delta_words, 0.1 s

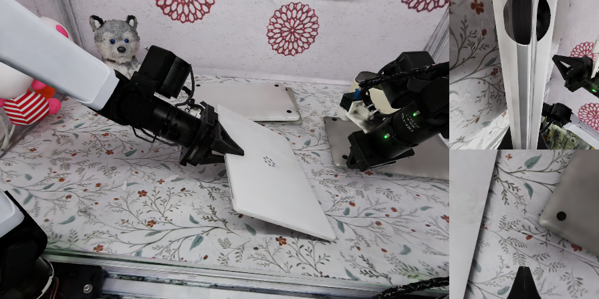R 271 361 393, -15 91 40, 94 1 34, 0. L 31 330 375, 87 50 -1, 50 -86 9, 15. Camera 431, 2 65 76, 100 -4 0

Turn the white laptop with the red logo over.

R right 11 up 3 near 3 cw 1 tipright 2 L right 7 up 28 away 9 tipaway 4 tipright 4 close 15
